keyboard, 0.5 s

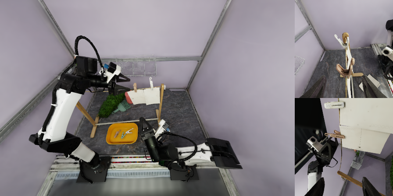R -28 432 207, -39 -37 84, 3 91 41, 61. L -105 313 350, 95 28 14, 10 16 -98, 59. Camera 792, 0 77 64, 100 0 0

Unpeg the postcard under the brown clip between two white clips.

L> d1 r1 s1
